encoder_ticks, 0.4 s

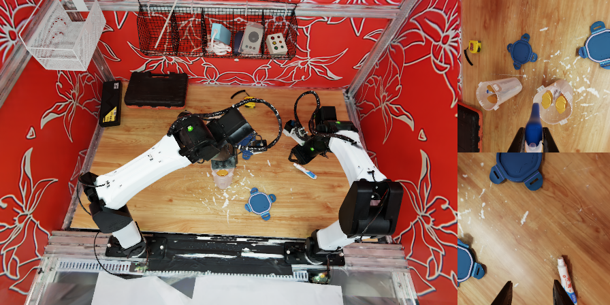R joints 2 91 71 -60 -19 -39, 316 -241 118, 17 34 -93, 68 -72 -14, 39. L joints -59 99 112 -78 -13 32, 239 -6 270, 42 -23 -88, -91 -12 -40, 15. Camera -112 -10 908, 48 1 -88, 4 -100 1
2074,3088,2852,1370,1828,1607,39,1376,3179,3323,1166,1901,2407,15

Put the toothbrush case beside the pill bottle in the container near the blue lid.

1972,3092,2771,1450,1798,1394,38,1433,3195,3347,1141,2022,2369,0
